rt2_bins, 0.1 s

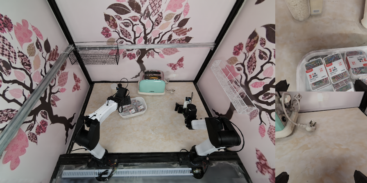R 390 -313 91, 92 -8 -39, -11 -99 -5, 93. L 399 191 140, 59 4 -80, 16 -98 8, 93. Camera -128 62 886, 65 0 -76, -2 -100 -1

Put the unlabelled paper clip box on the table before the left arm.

0 128 128 128 128 128 128 0 128 116 131 126 144 130 2
